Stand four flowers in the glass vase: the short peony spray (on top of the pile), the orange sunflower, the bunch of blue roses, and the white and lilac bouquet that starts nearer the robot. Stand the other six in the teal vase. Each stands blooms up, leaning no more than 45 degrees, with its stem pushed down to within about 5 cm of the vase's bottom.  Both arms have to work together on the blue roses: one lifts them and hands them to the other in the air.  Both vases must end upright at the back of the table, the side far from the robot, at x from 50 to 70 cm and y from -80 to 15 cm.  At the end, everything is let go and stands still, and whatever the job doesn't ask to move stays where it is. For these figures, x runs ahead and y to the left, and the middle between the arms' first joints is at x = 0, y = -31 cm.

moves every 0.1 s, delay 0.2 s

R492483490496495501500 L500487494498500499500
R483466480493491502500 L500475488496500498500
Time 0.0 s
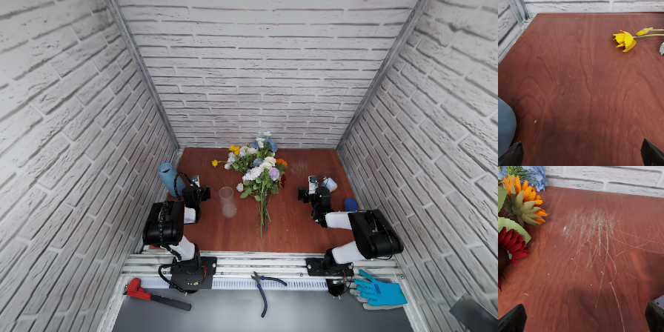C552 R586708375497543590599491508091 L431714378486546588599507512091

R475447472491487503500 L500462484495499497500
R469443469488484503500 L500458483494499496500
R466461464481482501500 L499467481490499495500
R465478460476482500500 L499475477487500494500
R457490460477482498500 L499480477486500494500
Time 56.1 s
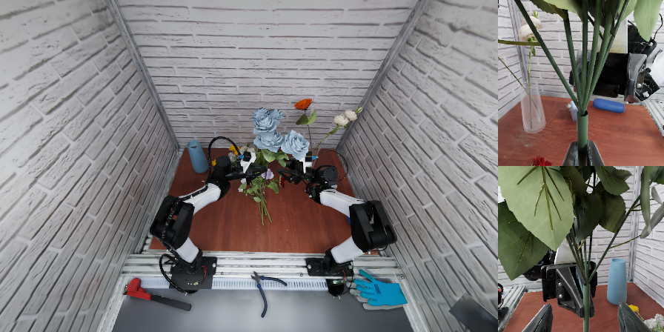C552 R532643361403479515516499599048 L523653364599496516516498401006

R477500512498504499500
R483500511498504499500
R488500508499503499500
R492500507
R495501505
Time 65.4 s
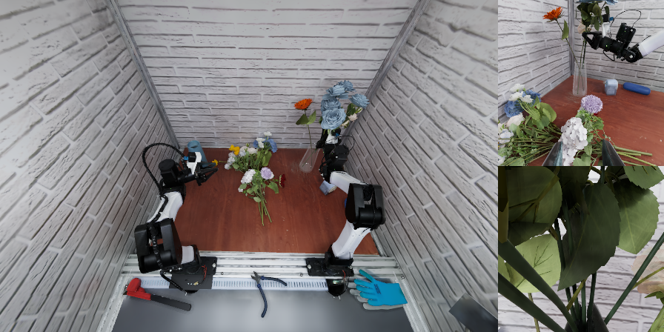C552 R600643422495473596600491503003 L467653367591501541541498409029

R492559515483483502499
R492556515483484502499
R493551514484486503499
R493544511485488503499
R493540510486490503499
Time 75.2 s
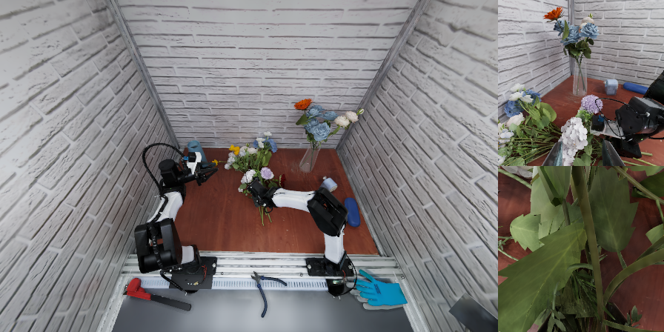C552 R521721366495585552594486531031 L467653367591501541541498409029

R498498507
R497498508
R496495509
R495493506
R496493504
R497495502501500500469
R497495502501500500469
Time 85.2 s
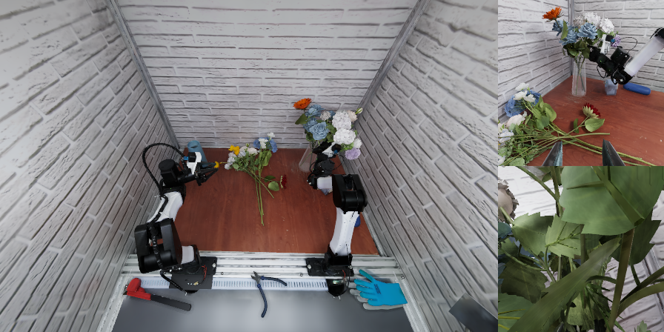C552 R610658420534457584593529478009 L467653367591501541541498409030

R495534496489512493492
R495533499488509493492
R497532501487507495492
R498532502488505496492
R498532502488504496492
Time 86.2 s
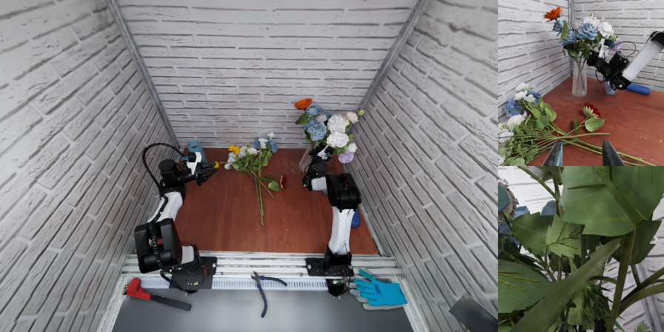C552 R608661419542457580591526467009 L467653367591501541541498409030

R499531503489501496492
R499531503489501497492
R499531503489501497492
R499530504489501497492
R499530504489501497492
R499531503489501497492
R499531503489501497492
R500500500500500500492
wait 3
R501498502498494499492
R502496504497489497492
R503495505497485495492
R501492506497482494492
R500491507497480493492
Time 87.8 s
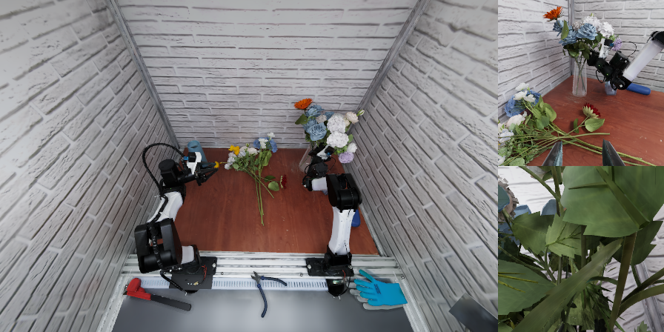C552 R607661418539457581592525469009 L467653367591501541541498409030

R497490507497479492492
R495491507497479491492
R493492506497479491492
R492494505497479491492
R491498504496479491492
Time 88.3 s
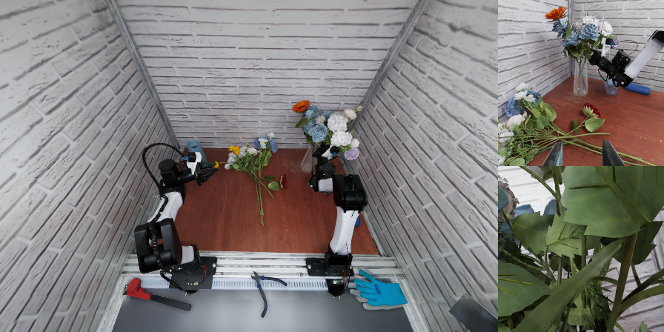C552 R608660420520455587597520488009 L467653367591501541541498409030

R491503505495479492492
R491507505494480493492
R493514507492482494492
R494520508491484494492
R496525510490487495492
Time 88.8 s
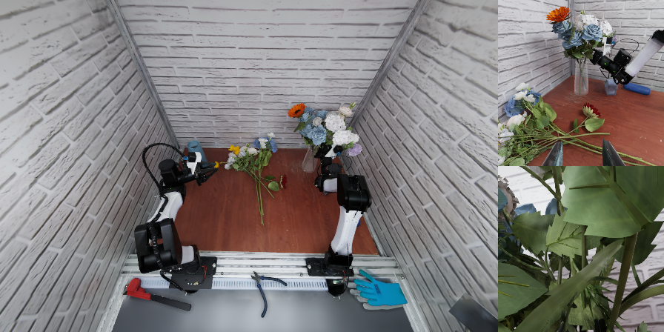C552 R606659420498454589599513508009 L467653367591501541541498409030

R498531511488489495492
R500536512487491496492
R502541512485493497492
R503541512485494497492
R503541511485495498492
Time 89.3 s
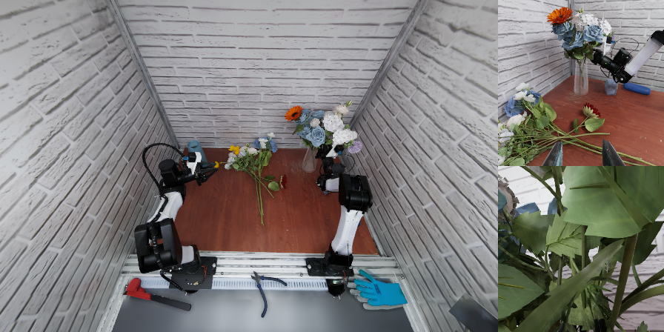C552 R604659420487454588598509519009 L467653367591501541541498409030

R503541511485496498492
R503541511485496498492
R503541511485497498492
R503541511485497498492
R503541511485497498492
R503541511485497498492
R503541511485497498492
R503541511485497498492
R503541511485497498492
R503541511485497498492
R503541511485497498492
R500500500500500500492
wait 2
R502503501
R502503501
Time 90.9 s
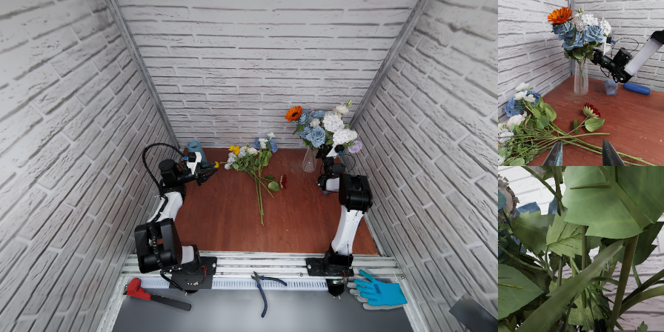C552 R605659420486454588598508520009 L467653367591501541541498409030

R502502501
R503500501498503500492
R503498501497506501492
R505497501497509501492
R507494500497511501492
R507492500497512501492
R508492500497513501492
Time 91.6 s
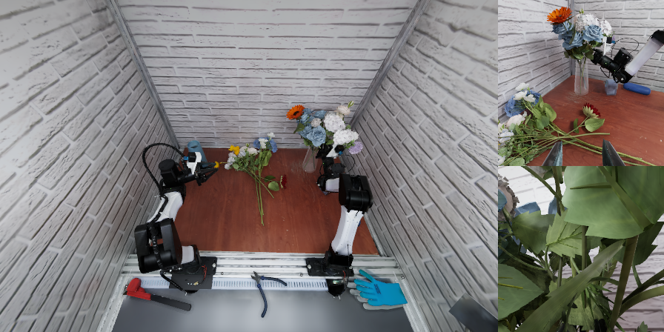C552 R606659420491454588598510515009 L467653367591501541541498409030

R509491499498513502492
R509491499498513502492
R509490498499513502492
R510490498499514502492
R510489498499514502492
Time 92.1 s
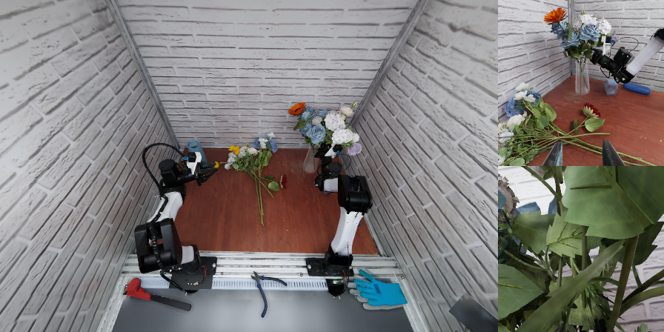C552 R607659421504457590599512501009 L467653367591501541541498409030

R510489497499514502492
R509488497499510502492
R507488497500507501492
R506488497500505501492
R505488497500504500492
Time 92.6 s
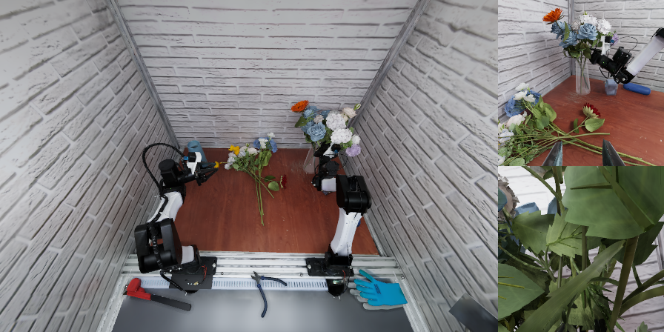C552 R609660421516459590598513489009 L467653367591501541541498409030

R504488497501503500492
R503489497
R502489497
R501490497
R501490497503500500492
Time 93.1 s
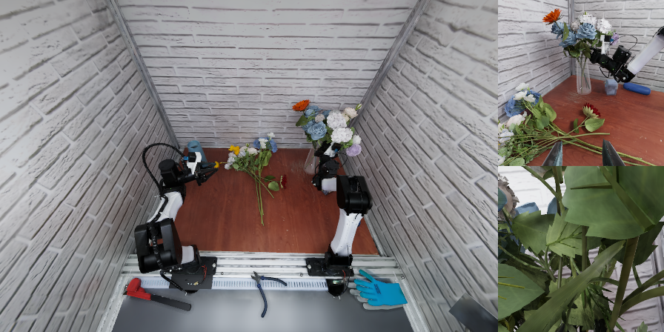C552 R610659421519462590598513485009 L467653367591501541541498409030

R500490497503500500492
R499491497503499500492
R499491497504499501492
R499491497504499501492
R499491497504499501492
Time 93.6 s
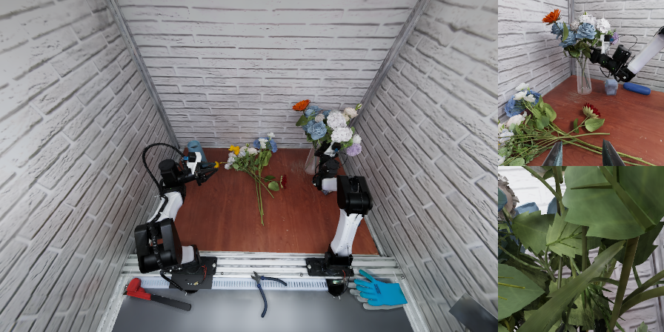C552 R610659421519462591598513484009 L467653367591501541541498409030

R500491497504499501492
R500491497504499501492
R499491498504499501492
R499492498504499501492
R499492498503499501492
R499495499
R499496500
R499497500
hold
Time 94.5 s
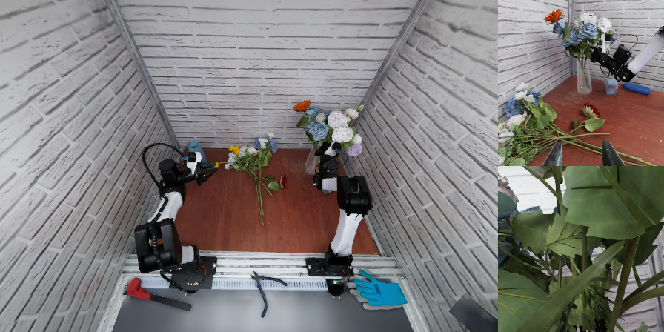C552 R610658420520460590598513484009 L467653367591501541541498409030

hold
hold
hold
hold
R502499498
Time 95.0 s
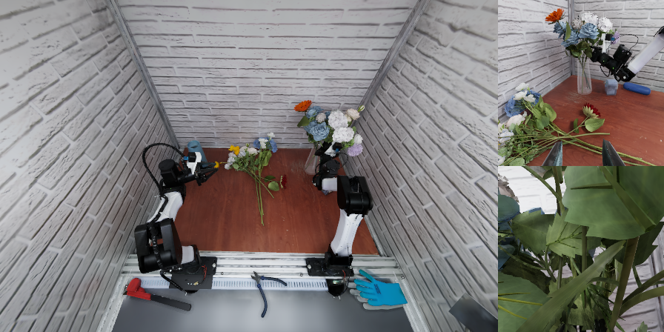C552 R610657420520460589598514484009 L467653367591501541541498409030

R504498496
R505498494501500501492
R504500493
R505504493
R505505492499500501492
R506504492
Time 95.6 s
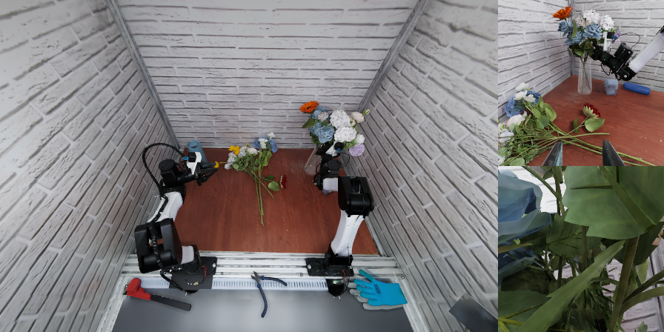C552 R611655419520458589598515485009 L467653367591501541541498409030

R506504492500500501492
R506505492
R506507492
R504508495
R502507497
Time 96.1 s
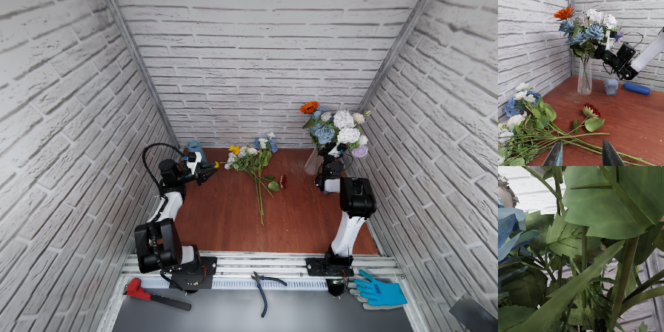C552 R613653416521457588597517485009 L467653367591501541541498409030

R500507499
R499509499
R500509499
R500509499
R500508500
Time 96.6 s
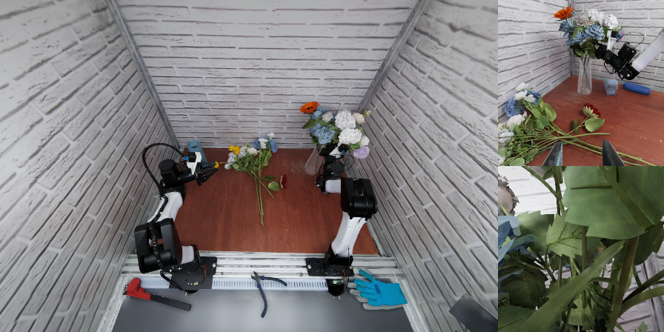C552 R614653415521456587597517485009 L467653367591501541541498409030

R500505500
R500503500
R501502500
R501502500
hold
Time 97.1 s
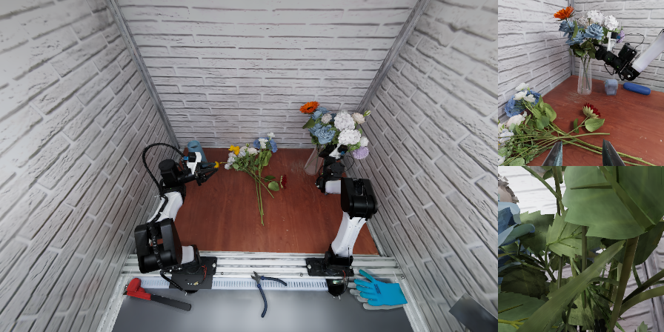C552 R614655415521458588597517485009 L467653367591501541541498409030

hold
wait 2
R499500502500496499492
R499499503500491498492
R498499504500487497492
R497498504500485497492
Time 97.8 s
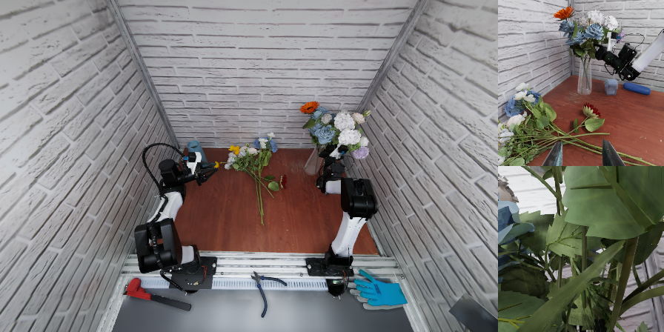C552 R614655415519458589598516487009 L467653367591501541541498409030

R494499505500484497492
R494499506500484498492
R494499506500484498492
R495500507500483499492
R494503508499483499492
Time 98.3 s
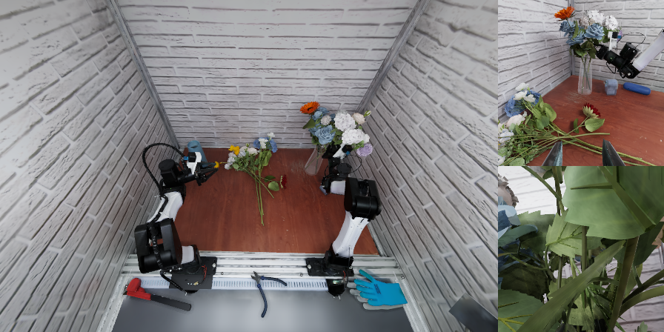C552 R614654415503457590599513503009 L467653367591501541541498409030

R494505509499483499492
R494509509498483499492
R494510509498483499492
R495509508498488500492
R496508507498492500492
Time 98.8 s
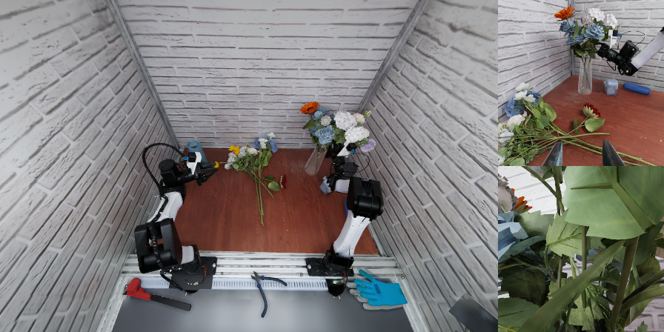C552 R613653415484457589597510522009 L467653367591501541541498409030

R496508506498496501514
R498507507
R500507507
R501508508498499501491
R501508507498500501491
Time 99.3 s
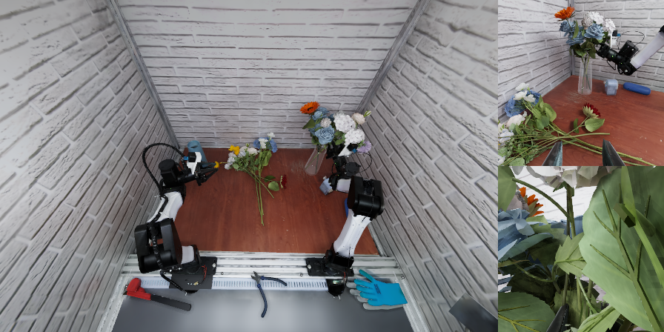C552 R612653415477457587595509530021 L467653367591501541541498409030

R501508505498500501495
R500507503
R501506503
R501505502
R502503502
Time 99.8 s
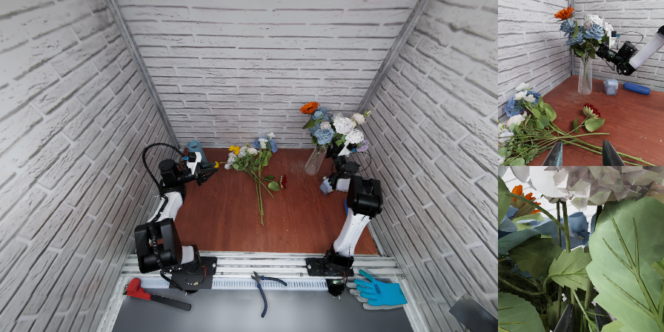C552 R613654416477457587595510530013 L467653367591501541541498409030

R501502501
hold
hold
hold
hold
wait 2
